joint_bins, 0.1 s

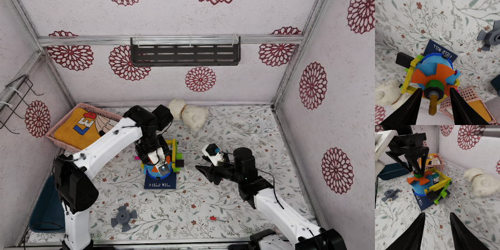R joints 17 62 29 6 -35 -16, 280 -116 185, 53 76 -37, 82 -57 1, 44. L joints -39 115 113 -85 0 113, 306 62 188, 7 -4 -100, -46 88 -7, 51. Camera -136 -55 900, 65 -1 -76, -2 -100 0

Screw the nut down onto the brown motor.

128 128 128 128 128 128 130 128 128 128 128 128 128 151
